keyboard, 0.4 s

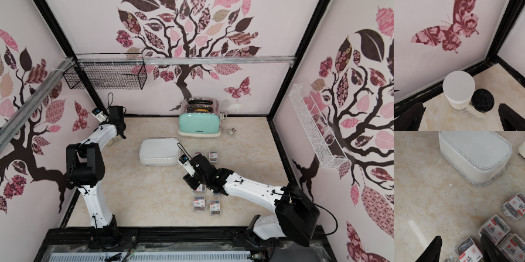R -46 761 369, -53 72 44, 63 0 77, 50. L -517 726 639, -75 50 43, 50 1 87, 90. Camera 899, -1 77 64, 100 1 0

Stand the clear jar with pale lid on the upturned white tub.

L> w1
